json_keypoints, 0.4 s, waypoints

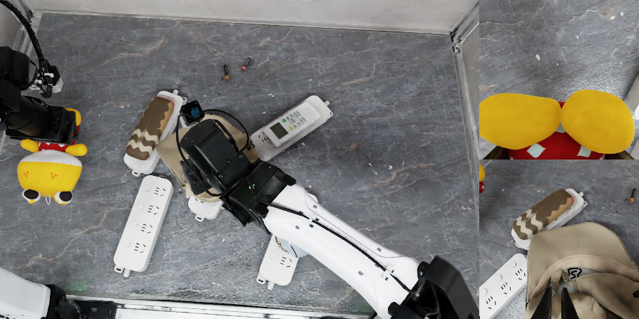R 312 50 163, 50 45 -74, 56 -82 -12, 11. L 364 360 109, 17 1 -98, -3 -100 -2, 71. Camera 60 -44 841, 34 2 -94, 6 -100 0
{"right": {"points": [251.6, -4.3, 251.7, 303.2, 62.7, 165.3, 320.6, 37.3, 161.5]}, "left": {"points": [342.8, 358.6, 227.4, 362.2, 314.0, 108.5, 365.1, 405.4, 109.9]}}

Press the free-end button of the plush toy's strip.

{"right": {"points": [243.6, 75.9, 252.8, 286.3, 122.4, 150.3, 296.7, 105.3, 148.9]}, "left": {"points": [350.7, 363.1, 235.3, 373.3, 322.1, 117.7, 376.2, 402.5, 117.8]}}
